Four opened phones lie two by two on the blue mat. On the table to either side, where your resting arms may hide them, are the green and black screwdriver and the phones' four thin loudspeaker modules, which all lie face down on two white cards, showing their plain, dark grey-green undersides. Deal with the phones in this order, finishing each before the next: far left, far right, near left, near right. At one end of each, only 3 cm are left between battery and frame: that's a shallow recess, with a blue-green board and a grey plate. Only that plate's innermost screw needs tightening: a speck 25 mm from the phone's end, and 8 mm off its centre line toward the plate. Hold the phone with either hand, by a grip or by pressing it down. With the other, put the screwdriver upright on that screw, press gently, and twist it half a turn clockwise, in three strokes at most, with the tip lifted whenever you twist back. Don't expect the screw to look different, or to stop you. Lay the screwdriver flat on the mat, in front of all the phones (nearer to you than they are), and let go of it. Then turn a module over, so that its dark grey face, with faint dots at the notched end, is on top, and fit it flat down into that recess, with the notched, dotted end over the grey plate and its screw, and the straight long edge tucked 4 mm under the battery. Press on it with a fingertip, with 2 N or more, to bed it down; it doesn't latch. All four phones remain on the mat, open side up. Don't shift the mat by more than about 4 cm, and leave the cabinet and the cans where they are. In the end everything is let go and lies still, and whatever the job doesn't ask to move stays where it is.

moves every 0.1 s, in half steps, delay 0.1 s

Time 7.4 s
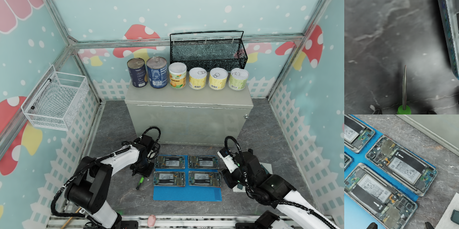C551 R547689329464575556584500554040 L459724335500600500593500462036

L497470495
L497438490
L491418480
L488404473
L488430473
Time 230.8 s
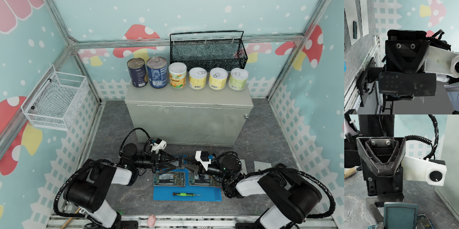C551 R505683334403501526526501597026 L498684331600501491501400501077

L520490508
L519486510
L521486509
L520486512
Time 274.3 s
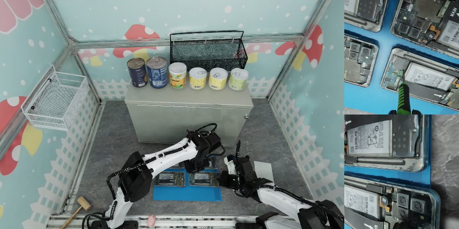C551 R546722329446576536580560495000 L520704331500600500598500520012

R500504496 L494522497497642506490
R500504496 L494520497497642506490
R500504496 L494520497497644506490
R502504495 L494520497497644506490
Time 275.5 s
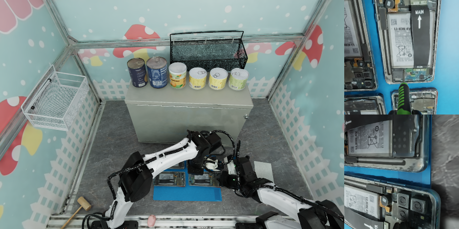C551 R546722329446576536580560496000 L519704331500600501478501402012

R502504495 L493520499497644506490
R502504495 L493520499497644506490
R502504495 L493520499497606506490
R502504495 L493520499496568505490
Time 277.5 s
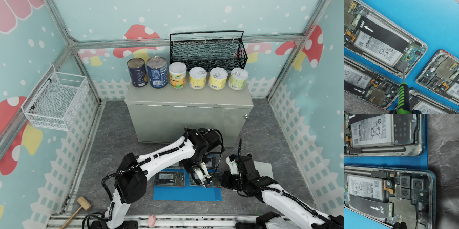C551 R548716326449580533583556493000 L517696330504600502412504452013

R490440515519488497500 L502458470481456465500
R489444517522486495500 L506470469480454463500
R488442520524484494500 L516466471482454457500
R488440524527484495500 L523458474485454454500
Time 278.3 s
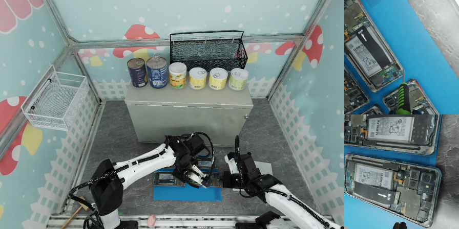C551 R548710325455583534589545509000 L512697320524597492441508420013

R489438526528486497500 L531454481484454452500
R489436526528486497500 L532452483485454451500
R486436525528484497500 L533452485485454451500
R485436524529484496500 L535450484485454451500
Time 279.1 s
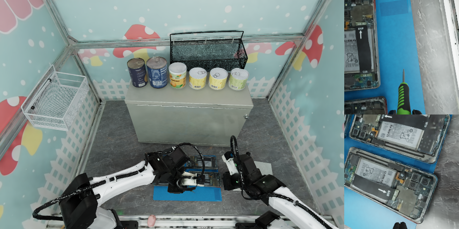C551 R549705325461583539591530528000 L510701310549587494486502401013

R485434524528486497500 L543494500497480461500
R485434524528486497500 L543510509503490467500
R487434523529486498500 L541518513505496470500
R487432523529486498500 L533520514506500472500
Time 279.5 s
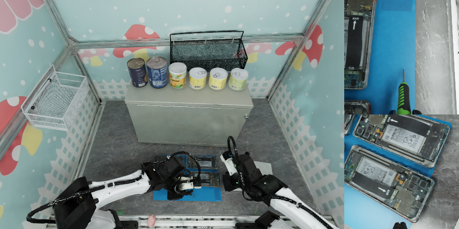C551 R549702325463583542591522537000 L509709308555583497498498400013

R487432523529486498500 L520524517505502475500
R484432522529486498500 L507522514505502479500
R484434522529486498500 L507512517507502478509
R484438522523490501500 L513494516509504479500
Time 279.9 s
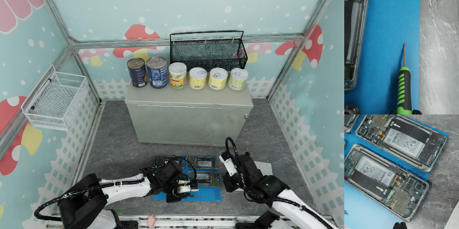C551 R549700325465582545589513545000 L508718308557582497499497400013

R485436524524490503500 L516490517509504479500
R485436524522492504500 L520488517508504480500
R484438522522492504500 L519488515508504480500
R482440521522492507500 L521482514509504482500
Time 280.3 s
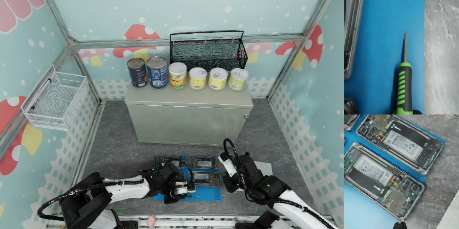C551 R549698325467582547587506549000 L505723308558582498499497400013

R482440521520494508500 L521480514509504482500
R483440520520494508500 L523482513507504483500
R482438521520494508500 L521486514507504483500
R483438520520494508500 L518490513505504484500
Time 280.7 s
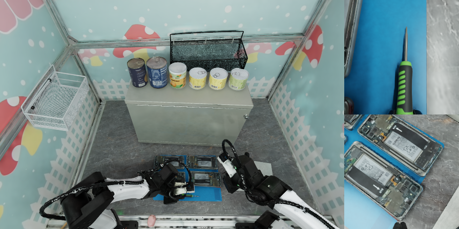C551 R549697325468582548585502553000 L505724308559581498499498400013

R482440521521494509500 L515494510504504486500
R483442520519496510500 L511492508505504488500
R481446519515498512500 L510492506504504491500
R481448519515498512500 L507494505503502494500
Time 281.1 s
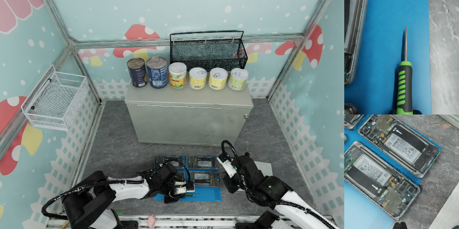C551 R550696325469581549584499555000 L506724309562578499498500400013

R481448519515498515500 L507492505502502495500
R481446519515500515500 L507492505502502495500
R483452518514500513500 L507492505502502495500
R487468514510500511500 L507492505502502495500
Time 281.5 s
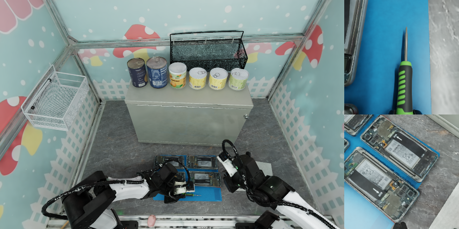C551 R549692326467579552583499555000 L506724309563578499498500400013

R491484509506500506500 L507492505502502495500
R494494506 L507494505502502495500
R495496503 L507492505502502495500
R496496502 L507492505502502495500
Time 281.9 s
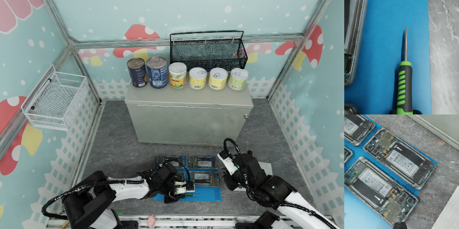C551 R548689327465576554583499555000 L506724309563578499498500400013

L506494503
L506494503
L507492505
R498500501498500501490 L506494506502502495515
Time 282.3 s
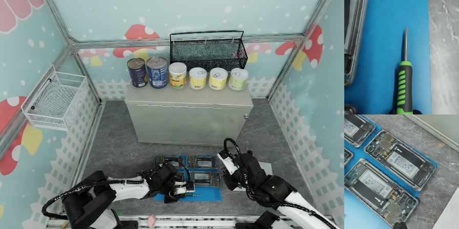C551 R548689327465576555583499555000 L506724309563578499498500400013

L507492505502502495515
L506494506504502495508
L505494509
L504494507
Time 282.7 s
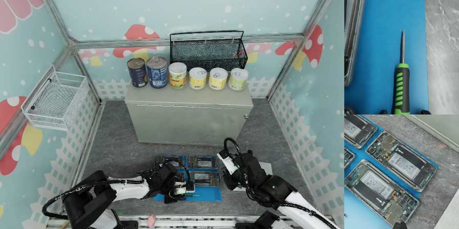C551 R547689327464576554583499556000 L507724309563577497497499400027

L504494507
R517510498491514500540 L497468508
R535518497481526499540 L490442507
R548524497471536497532 L483420507
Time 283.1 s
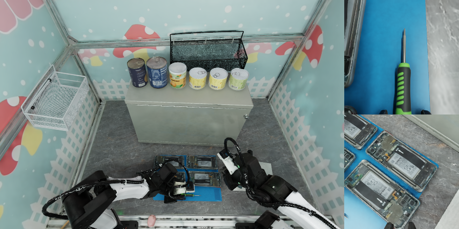C551 R548689327464576554584501554026 L506724309563578498497499400027

R557532492466542495508 L486402507503500494500
R560538484462542493500 L481404512503496492500
R561542479460542494500 L473418512502490490500
R563540478460542494500 L464430512501484488500
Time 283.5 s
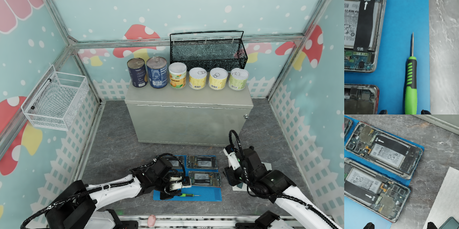C551 R554692329475583549593507535045 L502713312563577502501502400027

R560538477460542494500 L462434513501480486500
R557538475460540494500 L457440513501478484500
R556538473459540495500 L455448513499478485500
R557538470459540495500 L453450514496478484500
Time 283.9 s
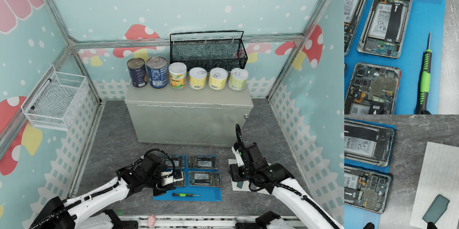C551 R563696329486591540599510512045 L494705316566574513514505401027

R556538468459540495500 L456450512498478483500
R552538466457538496500 L458448511497478481500
R549538465457538496500 L459448508497480481500
R534528466467526497500 L478458501496488484500
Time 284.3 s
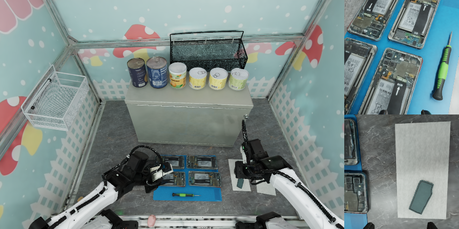C551 R571701329494596527599509489045 L485699321567570524529505405027

R522530465469524496500 L481462499497490486500
R515530465470524498500 L485460497499492485500
R516534467469526496500 L480456501501490484500
R516526467473520496500 L490460498501496484500
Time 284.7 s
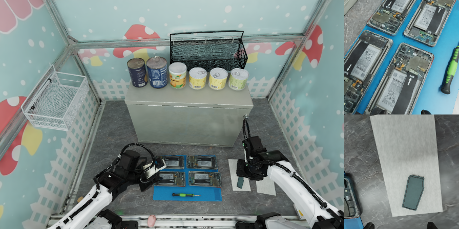C551 R573704329497598517597507475045 L480697323566569531539504408027

R513522468476516497500 L496464497501498486500
R511520469478514496500 L500464496501498486500
R510522468478514496500 L499460498503498485500
R510524468478514496500 L499460498503498485500
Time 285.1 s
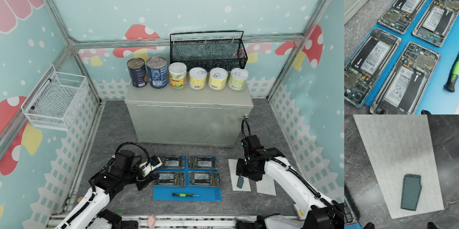C551 R574707329498599511594506467045 L476695324566567534544503410027

R510522468478512496500 L499460498503498485500
R510522468478512496500 L499460498504498486500
R509520470478512496500 L500460500504500486500
R509514470480508497500 L505462497504502486500
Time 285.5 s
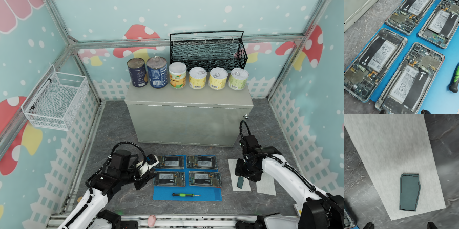C551 R574710328499600506592504462045 L474694325566566537547502412027

R507510471485506497500 L510464497505504488500
R509506470485504497500 L515464494505506488500
R509506470486502496500 L513464495506506490500
R509506470486502496500 L513464495506506490500
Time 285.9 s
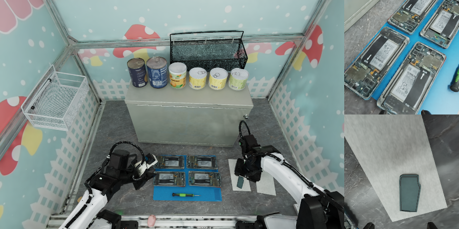C551 R574710328499600505591503459045 L473694326565566537549501413027

R508508469485500497500 L513464495506506490500
R509506470487500498500 L512464498506504490500
R508506476489500497500 L509472500505504493500
R506506481492500497500 L507486501
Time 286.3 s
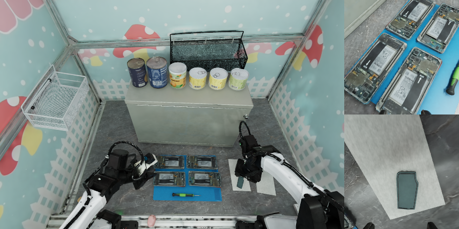C551 R575710327499600502591502458045 L474690325568563537547501412027

R504506486495500498500 L503496501
R503506492
R502506495
R502506495
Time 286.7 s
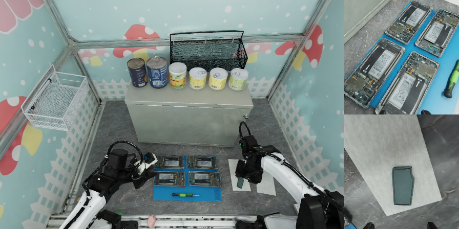C551 R575710325500600500591501458045 L475689325570562537546501411027

R503504496
hold
hold
hold
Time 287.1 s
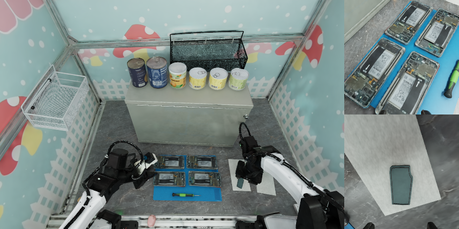C551 R575711325500600499591500458045 L475689325569562537546501411027

hold
R503522505
R505540509500496500500
R505550513
R501534520505496502500
R499526523510496502500
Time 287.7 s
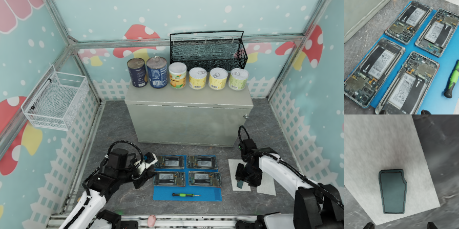C551 R576717323501600495591497458045 L475689325569562537546501411027

R499522523510496502500
R498524517507498501500
R499522516505498502500
R499514516507498501500
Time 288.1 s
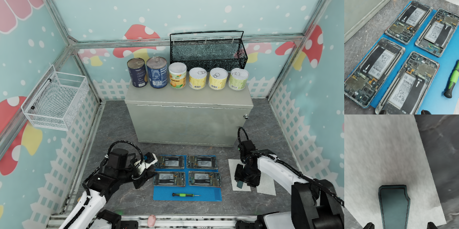C551 R577721324500600496591498458045 L475689325569562537546501411027

R499512514507498501500
R497514511505498502500
R497512508
R497510508
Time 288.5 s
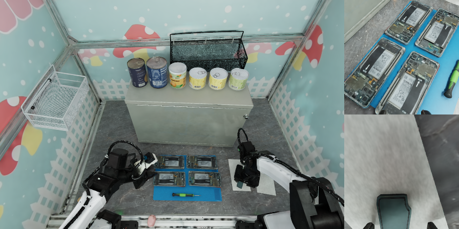C551 R577723325500600497591498458045 L475689325569562537546501411027

R497508508
R497508508
R497506506
R497504508
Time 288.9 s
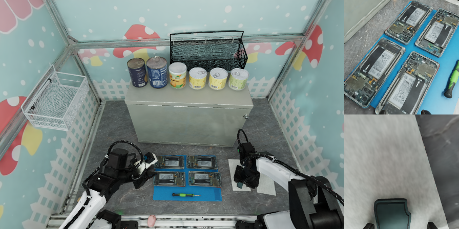C551 R577725324500600497591498458045 L475689325569562537546501411027

R497502508
R497502508
R497502506
R497502506
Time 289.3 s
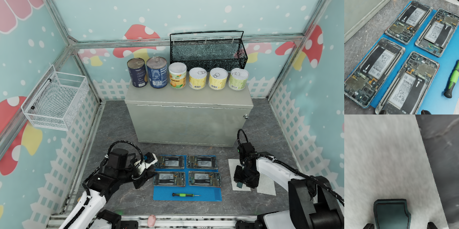C551 R577725325500600498591499459045 L475689325569562537546501411027

R497502504
hold
hold
hold
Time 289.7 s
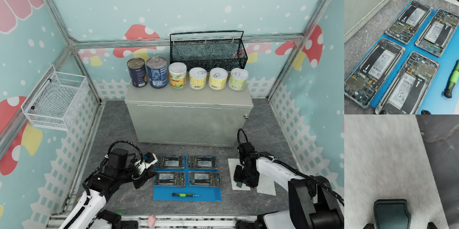C551 R577725325500600499591500459045 L475689325569562537546501411027

hold
R500500500500500500495
R500500500500500500495
R500500500500500500493
R499502498500500500493
R501502497500500500493
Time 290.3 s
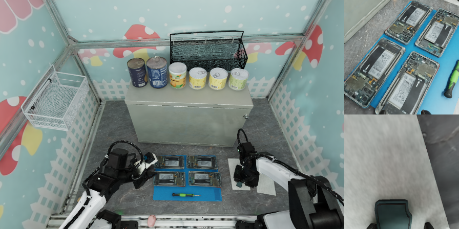C551 R577725326500600499591500459039 L475689325569562537546501411027

R501502497499500498493
R501502497499500498493
R501500497499500498493
R501502497499500498493
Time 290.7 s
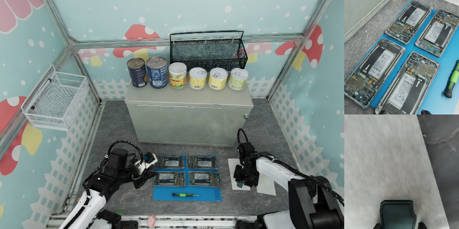C551 R577725326500600499591500459029 L475689325569562537546501411027

R501502497499500498493
R503500496499500498493
R504500498499500498495
R501500497500500500495
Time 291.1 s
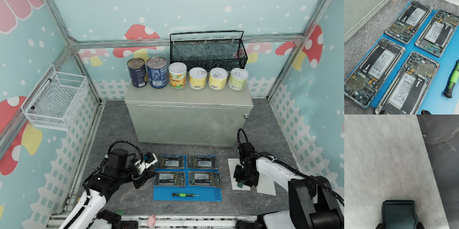C551 R577725326500600499591500459026 L475689325569562537546501411027

R499470498500500500506 L503498501508502498540
R495442498 L506494503514506497540
R494426501 L509494504519508497531
R481414510511492508500 L511496503523514497511
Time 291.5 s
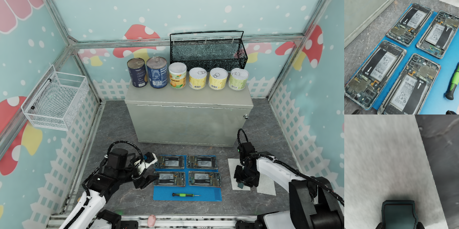C551 R577723325500600498591499459026 L475688326570560539546503411069

R469416510517482516500 L514498501527516495505
R457430505521474523500 L516498501529520496500
R446440506525466530500 L518494500532522492500
R439448512528464532500 L521490500534524491500
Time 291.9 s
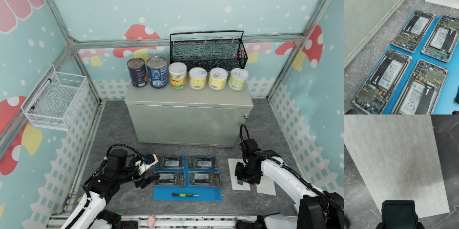C551 R573714326494600506594508466026 L476687328572555542542514410077

R436452511529462534500 L522488499534524491500
R431458511529460534500 L522486499536524490500
R431456516532460535500 L522484499536524490500
R428454518535460536500 L520486499536524490500
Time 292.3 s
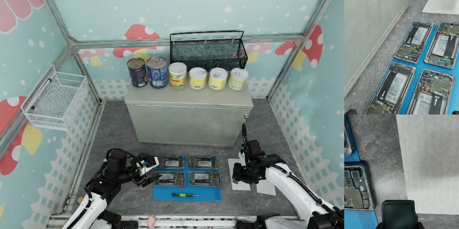C551 R566709326478597514596524483026 L478686329577547543534526410077

R429452520536460538500 L520486499536524490500
R427450520538460538500 L520488499535524493500
R427448520538460538500 L520490499535524493500
R425444521541458539500 L520488499535524493500
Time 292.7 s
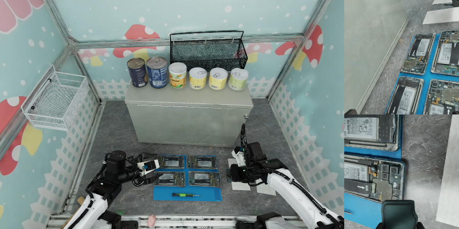C551 R558706327461590521592539502026 L480683330582537543527541413077

R424442522541458539500 L519492497534524491500
R424438522542458541500 L518490495534524491500
R423436521542458541500 L518490495537524492500
R424434520545458542500 L518486495537524492500
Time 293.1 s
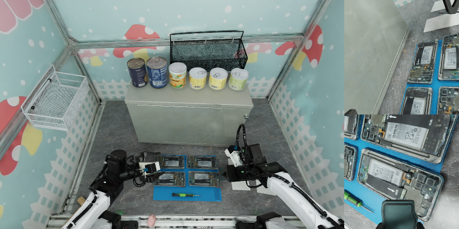C551 R549703328445580523583551523026 L483683332586530541521552417077

R424432520545458542500 L518486495537524492500
R426430519545456542500 L517488493537522492500
R425430517545456542500 L516488492537522492500
R424430515545456542500 L516488492537524492500
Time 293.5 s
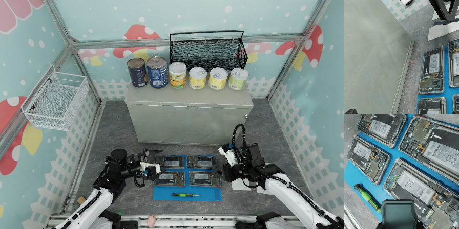C551 R540699329429567523569558544026 L485681333590522537516564425077

R427432511546456544500 L516488492537524492500
R427428511546456544500 L515490490537524492500
R430426512546458544500 L514490488537522492500
R429422511546456544500 L515490485537522492500
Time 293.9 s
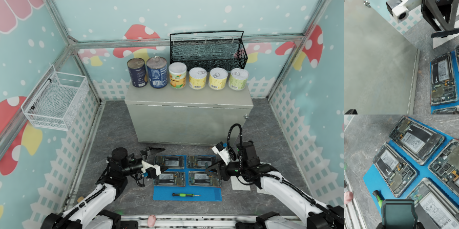C551 R532695331416552518550561562026 L488679335594513532512575435077

R432422509548456545500 L514494484537522494500
R433422506548456545500 L517496480536522495500
R434420503548458545500 L517498477536524495500
R436420502548458545500 L517500477535524493500
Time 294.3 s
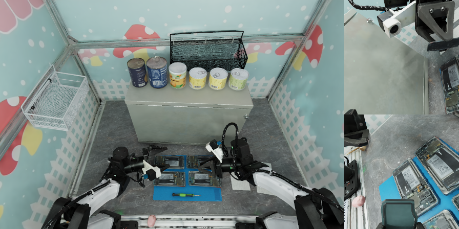C551 R523691332407535508529557577026 L490678336596506526509584447077

R439420500547458545500 L519500476535524493500
R444420500545460542500 L519498476533522494500
R450418499544462540500 L516494475531520495500
R456416503542468537500 L514492479528518494500
